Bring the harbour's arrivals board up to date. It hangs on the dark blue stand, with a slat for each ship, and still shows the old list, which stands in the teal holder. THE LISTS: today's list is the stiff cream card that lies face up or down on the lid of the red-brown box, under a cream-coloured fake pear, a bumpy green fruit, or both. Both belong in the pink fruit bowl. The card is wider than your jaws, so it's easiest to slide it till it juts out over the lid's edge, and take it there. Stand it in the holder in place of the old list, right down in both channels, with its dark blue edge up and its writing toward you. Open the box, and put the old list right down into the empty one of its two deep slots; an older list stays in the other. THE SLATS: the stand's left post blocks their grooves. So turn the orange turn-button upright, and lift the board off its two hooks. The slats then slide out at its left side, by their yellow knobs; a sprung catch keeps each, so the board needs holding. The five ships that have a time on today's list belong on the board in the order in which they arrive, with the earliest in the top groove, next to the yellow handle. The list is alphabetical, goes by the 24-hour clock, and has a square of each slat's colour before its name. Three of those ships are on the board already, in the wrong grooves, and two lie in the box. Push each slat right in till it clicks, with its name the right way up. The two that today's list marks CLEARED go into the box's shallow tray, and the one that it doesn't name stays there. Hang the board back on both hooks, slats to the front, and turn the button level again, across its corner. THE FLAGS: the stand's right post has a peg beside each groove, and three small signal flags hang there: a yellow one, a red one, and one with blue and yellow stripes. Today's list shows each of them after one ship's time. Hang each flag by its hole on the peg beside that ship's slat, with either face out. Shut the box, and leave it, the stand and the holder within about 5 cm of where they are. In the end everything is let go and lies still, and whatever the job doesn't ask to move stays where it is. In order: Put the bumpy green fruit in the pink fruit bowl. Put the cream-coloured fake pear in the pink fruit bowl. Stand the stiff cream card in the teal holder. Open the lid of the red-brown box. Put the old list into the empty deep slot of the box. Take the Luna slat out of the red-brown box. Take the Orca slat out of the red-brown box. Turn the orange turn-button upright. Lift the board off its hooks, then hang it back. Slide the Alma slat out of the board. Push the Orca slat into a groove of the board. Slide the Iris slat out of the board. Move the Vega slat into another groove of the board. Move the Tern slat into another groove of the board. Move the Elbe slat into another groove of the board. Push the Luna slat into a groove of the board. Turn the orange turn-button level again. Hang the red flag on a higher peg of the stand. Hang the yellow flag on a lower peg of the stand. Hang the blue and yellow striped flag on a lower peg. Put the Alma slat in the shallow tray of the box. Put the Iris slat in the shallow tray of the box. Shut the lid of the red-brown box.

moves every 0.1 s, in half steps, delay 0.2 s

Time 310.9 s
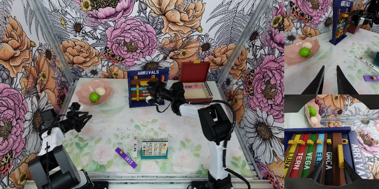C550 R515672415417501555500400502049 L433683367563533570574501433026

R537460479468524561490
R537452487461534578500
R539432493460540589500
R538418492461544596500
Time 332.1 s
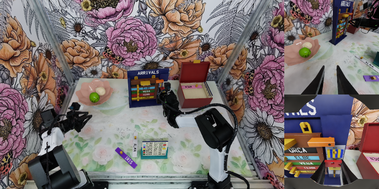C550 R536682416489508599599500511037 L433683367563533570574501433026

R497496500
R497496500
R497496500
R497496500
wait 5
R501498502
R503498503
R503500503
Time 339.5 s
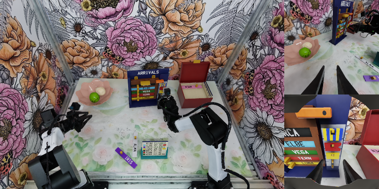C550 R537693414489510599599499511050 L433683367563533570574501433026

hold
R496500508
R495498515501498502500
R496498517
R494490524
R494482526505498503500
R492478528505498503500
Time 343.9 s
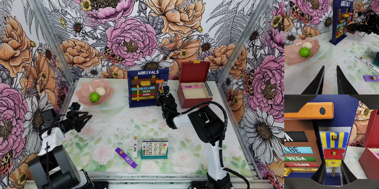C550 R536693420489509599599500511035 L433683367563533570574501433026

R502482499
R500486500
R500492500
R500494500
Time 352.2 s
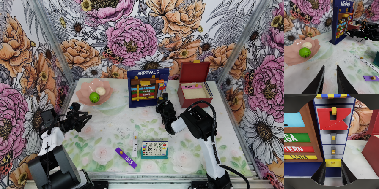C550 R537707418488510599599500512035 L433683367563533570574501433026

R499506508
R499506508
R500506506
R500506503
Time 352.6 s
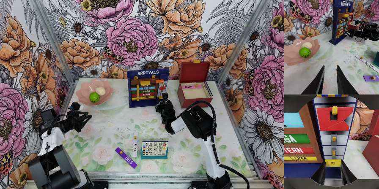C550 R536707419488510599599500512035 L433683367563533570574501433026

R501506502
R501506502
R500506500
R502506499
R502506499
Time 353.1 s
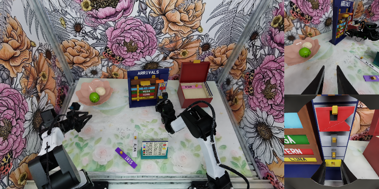C550 R536707419488510599599500512035 L433683367563533570574501433026

R502506499
R502506499
R502506499
R502506499
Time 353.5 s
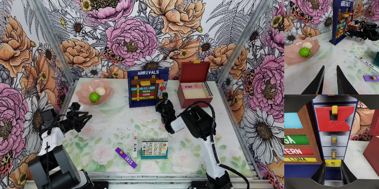C550 R536707420488509599599500512035 L433683367563533570574501433026

R502506499
R502506499
R499508498
R497512497500500500500
R497512497500500500515
R497512497500500500515
R497506497499500498510
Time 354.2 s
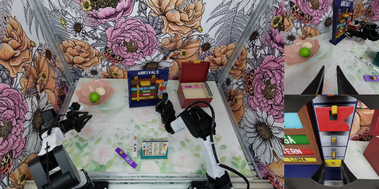C550 R536708420488509599599501512038 L433683367563533570574501433026

R496496498
R496492498
R496492498
R497492487
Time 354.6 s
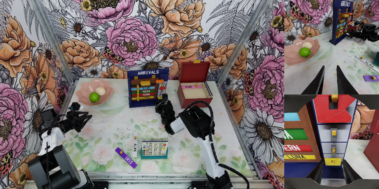C550 R536710419488510599599500512049 L433683367563533570574501433026

R498492476
R502484462
R504474452
R500420460
R501366476510502505500
R501330486510502505500
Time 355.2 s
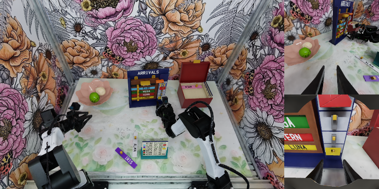C550 R537713414487514598599498513049 L433683367563533570574501433026

R503330485507504502500
R507376489
R506420498492504494500
R503456510488504492500
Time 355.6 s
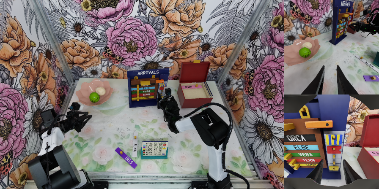C550 R537689413487505599599502513049 L433683367563533570574501433026

R503468516489504493500
R505476509493504495500
R504476502
R506476498
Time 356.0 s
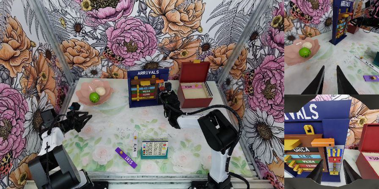C550 R536680414487509599599501513049 L433683367563533570574501433026

R506472498
R506468498
R506466498
R504466499
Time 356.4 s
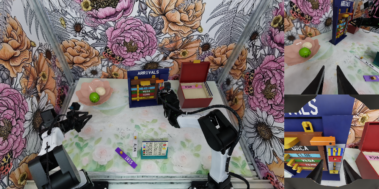C550 R536681414488512599599499513049 L433683367563533570574501433026

R503474500
R503488500
hold
R502506499
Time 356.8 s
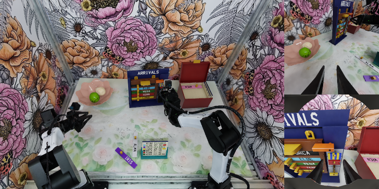C550 R536676414488509599599500512049 L433683367563533570574501433026

R499506498
R499506498
R500504500
R500504500
R500504500
R499504498
R500504500
R500504500
R501504507
R499502514502498499500
R499500517
R497500521
R495506522
R493514522
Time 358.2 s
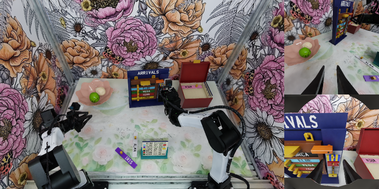C550 R537675415489508599599500511049 L433683367563533570574501433026

R493522522
R493526522
R491526518
R493524514
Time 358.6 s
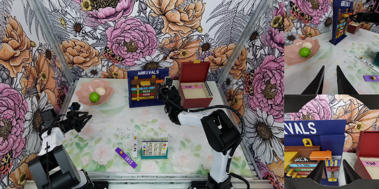C550 R537673417490506599599500510049 L433683367563533570574501433026

R492524509
R492524509
R493524511
R493524511
R495520507
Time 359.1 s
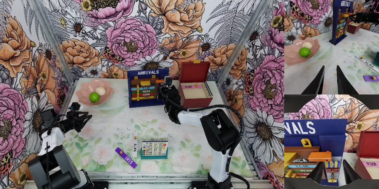C550 R537673418490507599599500510049 L433683367563533570574501433026

R497512503
hold
hold
hold
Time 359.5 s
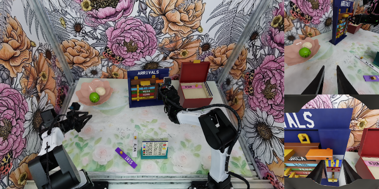C550 R536677419488509599599499512049 L433683367563533570574501433026

hold
R500498500503500500495
R501498502503500500495
R501498502501500502492
R500496500501500502492
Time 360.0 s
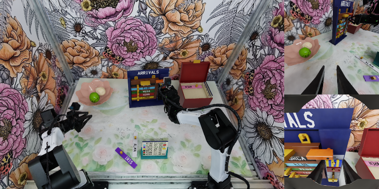C550 R536677419488509599599499512048 L433683367563533570574501433026

R500496500501500502492
R500496500501500502492
R499496498501500502492
R500496500501500502492
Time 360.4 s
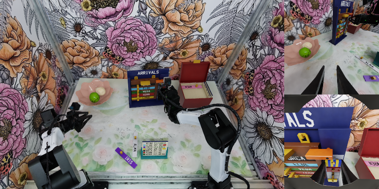C550 R536677419488509599599499512036 L433683367563533570574501433026

R500498500501500502495
R500498500500500500495
R500494500500500500506
R499492498
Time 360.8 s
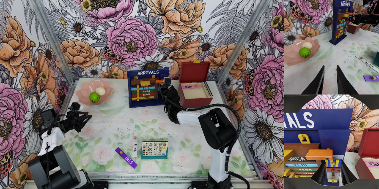C550 R536676419488508599599499512035 L433683367563533570574501433026

R499486498
R499482498
R499484498
R499486498
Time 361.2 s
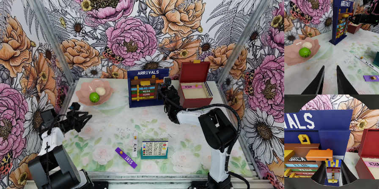C550 R536676420488508599599499512035 L433683367563533570574501433026

R500486497
R500486497
R500486497
R500486497
R500486497
R500488497
R500488497
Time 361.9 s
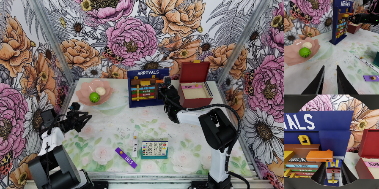C550 R536676420488509599599499512035 L433683367563533570574501433026

R500488497
R499490498
R499492498
R500492500
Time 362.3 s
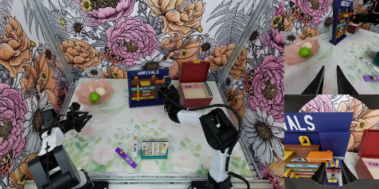C550 R536675420488509599599499512035 L433683367563533570574501433026

R500492500
R500492500
R500492500
R500492500
R500492500
R500494500
R500494500
R500492500
R498492491
R499492483
R501492476
R503492469
R501492467
R500492466
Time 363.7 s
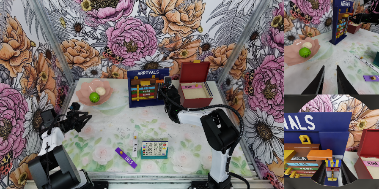C550 R537675418488510599599498512035 L433683367563533570574501433026

R502532472
R505570478
R506612482490502495500
R504640486486502493500
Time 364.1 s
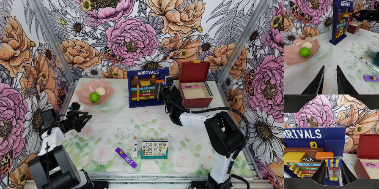C550 R536669414487504599599501513035 L433683367563533570574501433026

R503644495485502492500
R504636499485504492500
R504608502486504493500
R505588506488504495500
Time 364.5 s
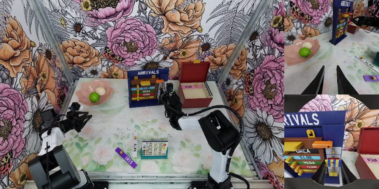C550 R537677413487503599599501513035 L433683367563533570574501433026

R505578509488502495500
R505574512486502493500
R503570516486502493500
R500564518488502495500
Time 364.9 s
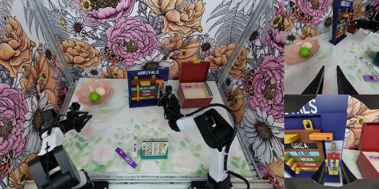C550 R537683414487503599599501513035 L433683367563533570574501433026

R502564514486502493500
R502568509486502493500
R504570505485502492500
R504572505485502492500
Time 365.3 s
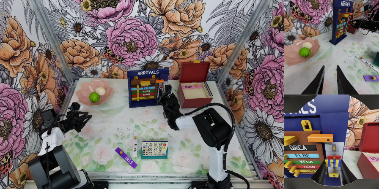C550 R536683415487502599599501513035 L433683367563533570574501433026

R504570505485500492500
R504570505485500492500
R504562502486500493500
R503540500490500495500
R500520497493500498500
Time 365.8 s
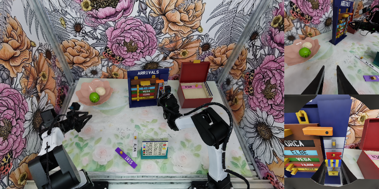C550 R537688416488505599599500512035 L433683367563533570574501433026

R500510497
R500508497
R500506497
hold
